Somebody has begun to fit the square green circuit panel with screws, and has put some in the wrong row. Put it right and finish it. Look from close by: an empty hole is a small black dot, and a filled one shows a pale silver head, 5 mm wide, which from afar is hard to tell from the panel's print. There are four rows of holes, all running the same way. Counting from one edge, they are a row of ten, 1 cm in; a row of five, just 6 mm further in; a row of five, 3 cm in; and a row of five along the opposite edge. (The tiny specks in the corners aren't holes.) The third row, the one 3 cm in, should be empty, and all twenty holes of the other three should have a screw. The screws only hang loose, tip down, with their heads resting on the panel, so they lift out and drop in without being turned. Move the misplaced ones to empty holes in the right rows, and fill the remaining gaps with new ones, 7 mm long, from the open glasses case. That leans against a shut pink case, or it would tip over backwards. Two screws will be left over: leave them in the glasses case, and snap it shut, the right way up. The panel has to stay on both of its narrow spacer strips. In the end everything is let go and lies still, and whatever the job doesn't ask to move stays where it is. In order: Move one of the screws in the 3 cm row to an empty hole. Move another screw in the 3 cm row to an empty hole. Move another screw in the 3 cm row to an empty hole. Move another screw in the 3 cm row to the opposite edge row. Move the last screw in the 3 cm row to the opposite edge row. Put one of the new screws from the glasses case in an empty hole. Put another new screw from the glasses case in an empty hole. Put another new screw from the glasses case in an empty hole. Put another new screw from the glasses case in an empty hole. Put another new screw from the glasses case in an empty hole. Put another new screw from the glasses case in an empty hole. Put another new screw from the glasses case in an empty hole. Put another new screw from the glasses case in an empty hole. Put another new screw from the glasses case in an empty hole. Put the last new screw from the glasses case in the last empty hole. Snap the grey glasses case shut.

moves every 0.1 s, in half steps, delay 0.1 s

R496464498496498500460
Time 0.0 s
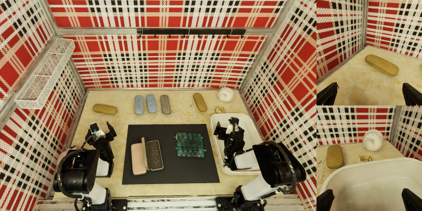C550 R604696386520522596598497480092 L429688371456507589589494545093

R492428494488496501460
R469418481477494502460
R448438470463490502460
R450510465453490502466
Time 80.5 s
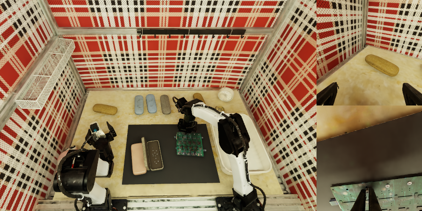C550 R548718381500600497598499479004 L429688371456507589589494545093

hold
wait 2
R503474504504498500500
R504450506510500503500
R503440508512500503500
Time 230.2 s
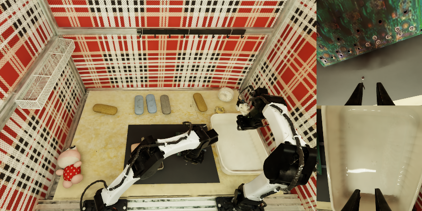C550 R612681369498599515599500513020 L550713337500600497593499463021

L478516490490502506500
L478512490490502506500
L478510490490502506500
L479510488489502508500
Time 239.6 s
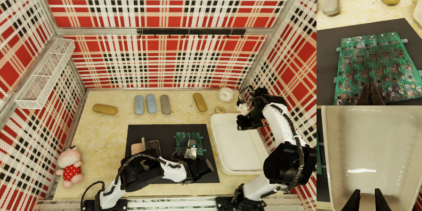C550 R612681369498599515599500513020 L549714352509550586599507486003

L510488498506498492500
L513486500504498491500
L513484500504500491500
L511486501503500493500
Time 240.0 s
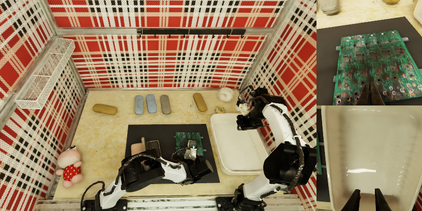C550 R612681369498599515599500513020 L549714352509550586599506486003

L511486501503498493500
L506488501
L506490501
L505492503
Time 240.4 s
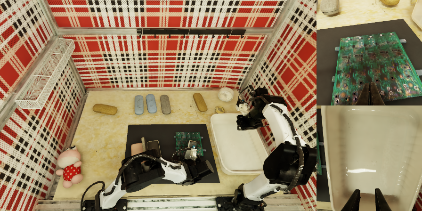C550 R612681369498599515599500513020 L550714352509549587599505487003

L505492503
L504494502
L504496502
hold
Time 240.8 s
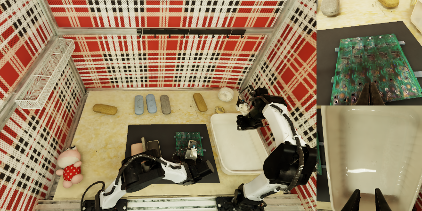C550 R612681369498599515599500513020 L550713352510548587599504487003

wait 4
L498508499
L498514499
L496520498
L496520498
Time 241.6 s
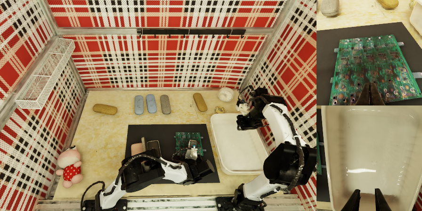C550 R612681369498599515599500513020 L551713352510548587599503487003

L496520498
L495520497
L495518497
L493516497
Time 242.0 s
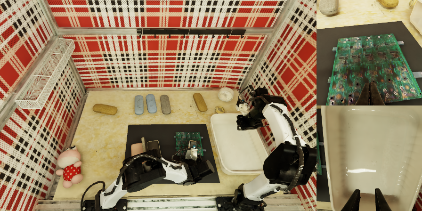C550 R612681369498599515599500513020 L551714352510548587599502487003

L493514497
L493514497
L493514497
L493514497
L492514498
L493512497
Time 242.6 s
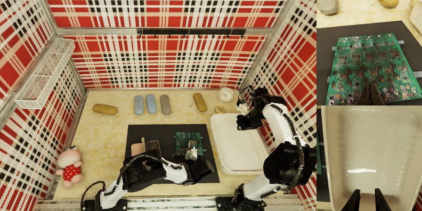C550 R612681369498599515599500513020 L551715352510548587599503487003

L496506498
hold
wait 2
L498506499501502503500
L496512498
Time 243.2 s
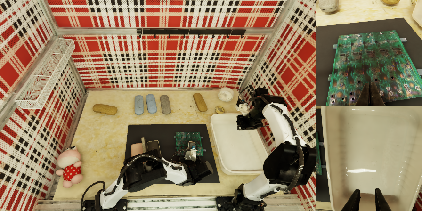C550 R612681369498599515599500513020 L550716352510548587599503487003

L498512499
L502508501
L502504501
L502504501
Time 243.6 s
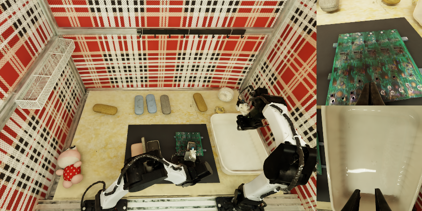C550 R612681369498599515599500513020 L550717352510547588599503488003

L502506501
L502506501
L502506501
L502504501
L503504499
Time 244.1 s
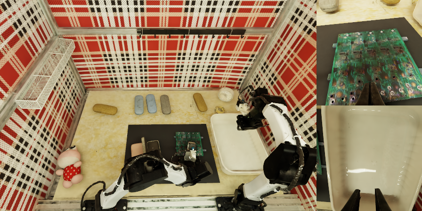C550 R612681369498599515599500513020 L550717352510547588599504487003

L503504499
hold
hold
hold
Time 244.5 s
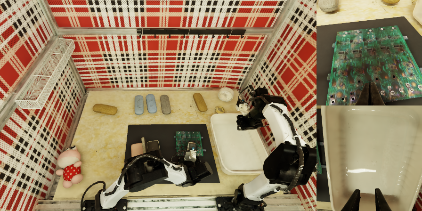C550 R612681369498599515599500513020 L550717352510547588599504487003

hold
hold
L509472500503500490500
L517442502504500482500
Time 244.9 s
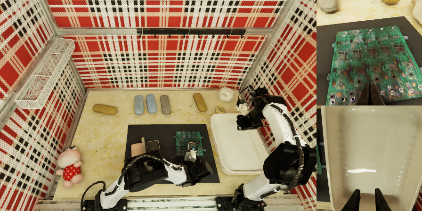C550 R612681369498599515599500513020 L550717352509547588599505487003

L519432502505500480500
L519424502507500477500
L508428515506498478500
L499436526507498481500
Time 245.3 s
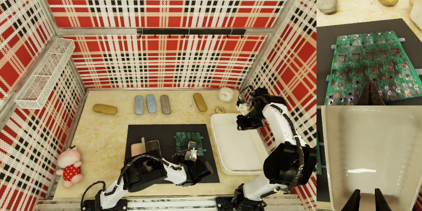C550 R612681369498599515599500513020 L551715352512547587599502486003

L494444526508498484500
L493454519503498493500
L494458508502498501500
L496464498500500504500
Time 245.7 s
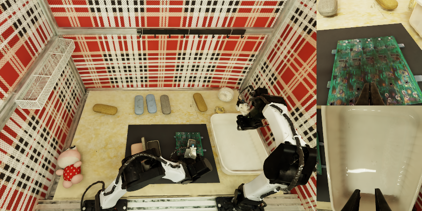C550 R612681369498599515599500513020 L550714354512547587599501486003

L500466496501498503500
L500468496502498501500
L499472497
L501478498503498495500
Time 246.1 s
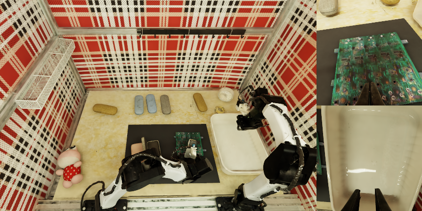C550 R612681369498599515599500513020 L549714354509550586599506486003

L502482496503498493500
L503484495504498491500
L503482495504498491500
L502482496504496491500
L500482500504496491500
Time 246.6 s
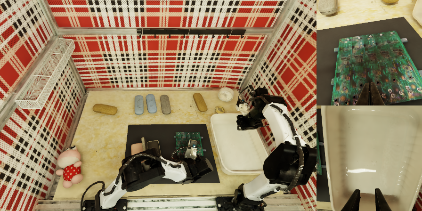C550 R612681369498599515599500513020 L550715353509550586599507485003

L500482500504496491500
L500482500504496491500
L500482500503496493500
L499484502505496494500
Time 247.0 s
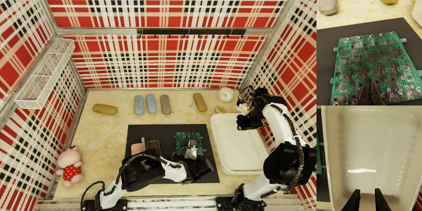C550 R612681369498599515599500513020 L550714353510550586599505485003

L496484503504498495500
L496484503
L498484504
L503482504
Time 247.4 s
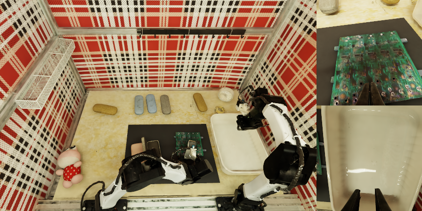C550 R612681369498599515599500513020 L549715353510549586599505486003

L503486504
L501492503
hold
hold
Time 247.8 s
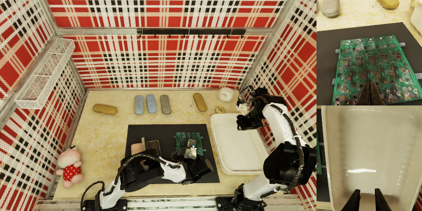C550 R612681369498599515599500513020 L550713353510548587599503487003

hold
L501506498
L502512496
L503518495
L503522493
L502526492
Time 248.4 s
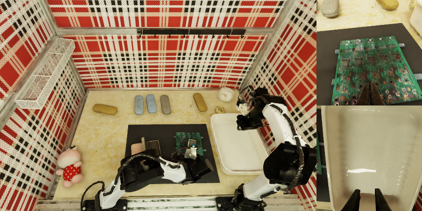C550 R612681369498599515599500513020 L550712353511548587599502487003

L501528494
L498530495
L495530496497500505500
L495532496497500505500
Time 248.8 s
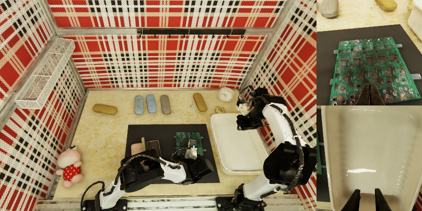C550 R612681369498599515599500513020 L551712353512547588599501486003

L495532496497500507500
L495532496497500507500
L495530496497500507500
L495524496
L499512497
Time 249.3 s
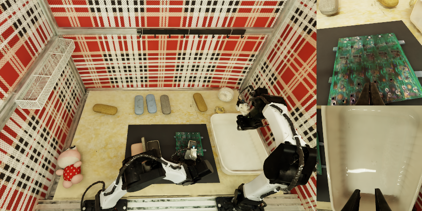C550 R612681369498599515599500513020 L550715352510548587599503486003

hold
hold
hold
hold
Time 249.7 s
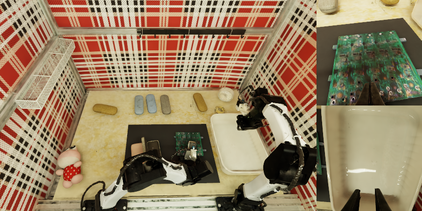C550 R612681369498599515599500513020 L550716352510548587599504487003

hold
hold
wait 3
L500504500501496494500
L498512499498494490500
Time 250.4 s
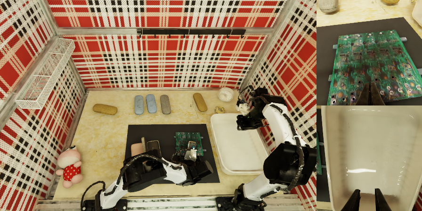C550 R612681369498599515599500513020 L550716352510549587599504487003

L498512499500494491500
L500508500500496491500
L502504501501498494500
L502504501
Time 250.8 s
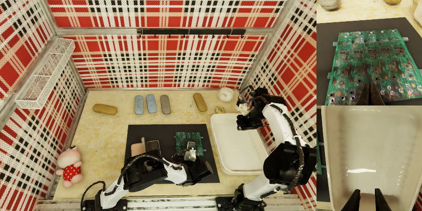C550 R612681369498599515599500513020 L550717352509548587599501489003

L500506500
L500504500
hold
hold
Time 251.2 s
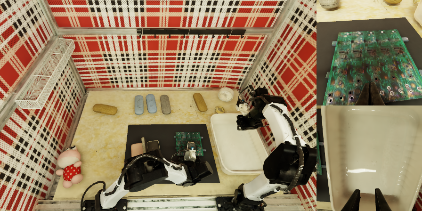C550 R612681369498599515599500513020 L550717352509548587599500489003

hold
hold
hold
hold
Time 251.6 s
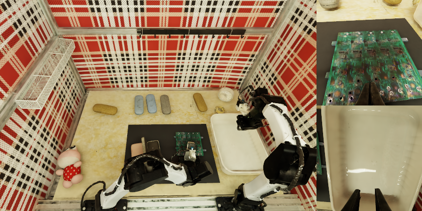C550 R612681369498599515599500513020 L550717352510548587599499489003

hold
L498504499
L498504499
L498504499
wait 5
L500502500500500500514
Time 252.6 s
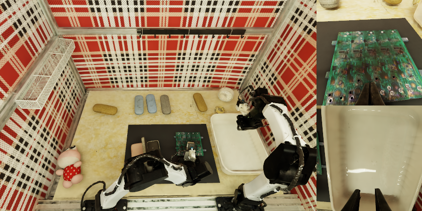C550 R612681369498599515599500513020 L550718352510548587599499489003

L500502500500500500506
hold
hold
hold
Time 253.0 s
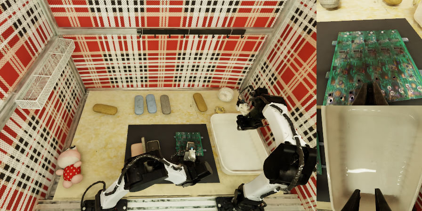C550 R612681369498599515599500513020 L550717352510548587599499490009

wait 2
L504482502500500496500
L508462502503500490500
L510456503503500490500
L510448503503500488500
L501436503495512496500
L490424502489524504500
L479424501483534512500
L474436503481540517500
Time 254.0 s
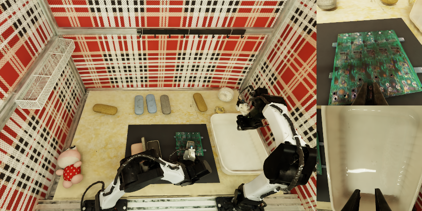C550 R612681369498599515599500513020 L549713351515551585599498484009

L470460501478544523500
L467478495478548527500
L466484492478548527500
L465480490478550527500
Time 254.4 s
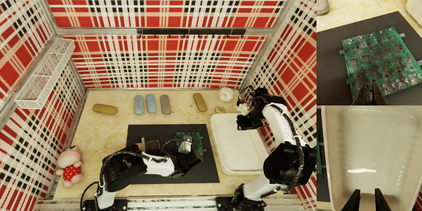C550 R612681369498599515599500513020 L543709352523563574594505467009

L465476490477550524500
L463476489477550524500
L460478487477552524500
L457482484477552524500
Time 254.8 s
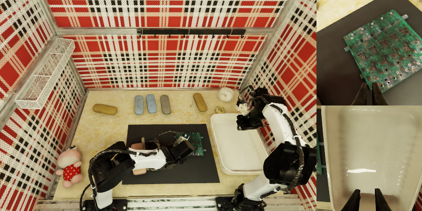C550 R612681369498599515599500513020 L535709353528575560584511448009

L457480484477552524500
L457476484478552523500
L461470488479552521500
L465462490480554519500
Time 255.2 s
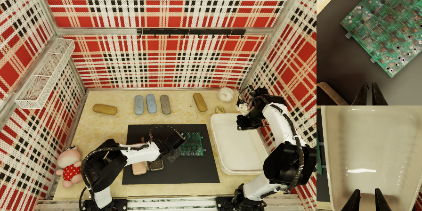C550 R612681369498599515599500513020 L526711352526587542570513430009

L467460491481554517500
L466464488480554519500
L465470485477552520500
L463476484476552522500
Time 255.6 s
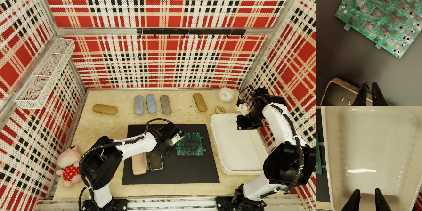C550 R612681369498599515599500513020 L519707353524594525550511414009

L461490484473552523500
L457498479473552525500
L462506477477544520500
L469506476481536515500
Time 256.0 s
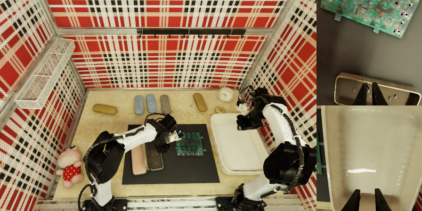C550 R612681369498599515599500513020 L514708353516598511532505406009

L475504479485528508500
L486496487489520504500
L492494494496512500500
L498496495497508496500
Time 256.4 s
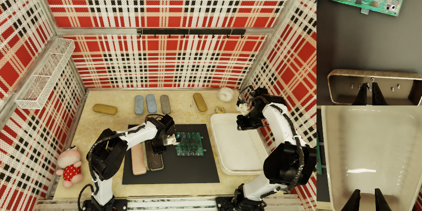C550 R612681369498599515599500513020 L510711351511599503521501402009

L500500496498506495500
L496504494498506495500
L496508494497504496500
hold
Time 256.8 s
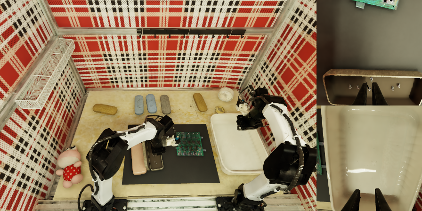C550 R612681369498599515599500513020 L509712350510600501519499402009

L504494500500504496500
L503494499500504496500
L501494498
L501494498
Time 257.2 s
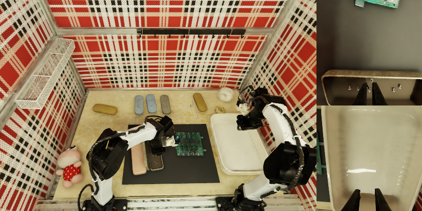C550 R612681369498599515599500513020 L509713350510599502519500402009

L501492498
L501492498
L501492498
L503492499
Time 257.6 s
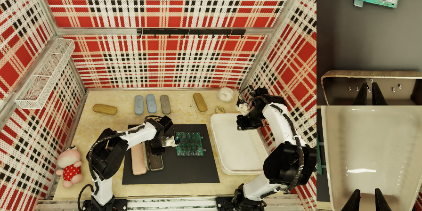C550 R612681369498599515599500513020 L509713350511599501518499402009

L503492499
L502494501
L501494503
L501494503
L501494503
L501494503
L502494501
L502496501
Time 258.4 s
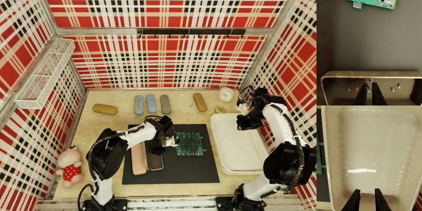C550 R612681369498599515599500513020 L509712350512599501518499402009

hold
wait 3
L498506499
L496512498
L495518497
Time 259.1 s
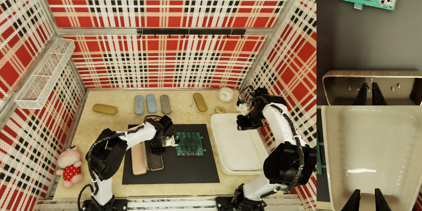C550 R612681369498599515599500513020 L509712350512599501518499402009

L493522497
L494522499
L493522501
L495516502
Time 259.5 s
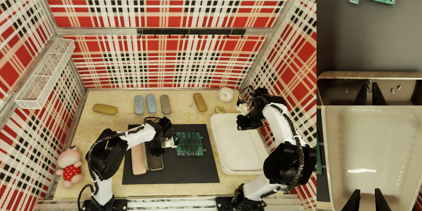C550 R612681369498599515599500513020 L508715349512599501518499402009

L496512503
L499508502
L497508501
L497508501
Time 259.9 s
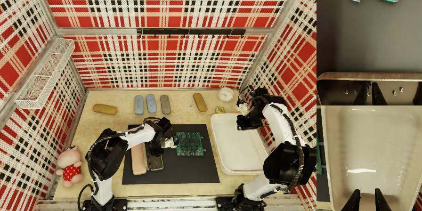C550 R612681369498599515599500513020 L508715349512599501518499402009

L498508499
L496508498
L496508498
L496508498
L498506499
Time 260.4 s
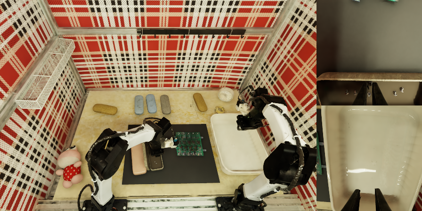C550 R612681369498599515599500513020 L508716349512599502518499402009

L498506499
L500504500
L498506499
L498504499
L498504499
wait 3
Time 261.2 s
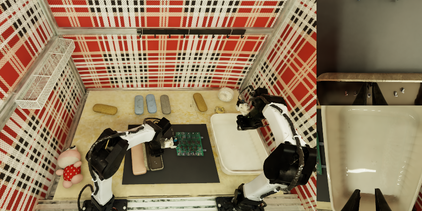C550 R612681369498599515599500513020 L507716349512599501518499402009

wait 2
L499506497
L497512496
L495516496
L499512497
L502506501
L503500504
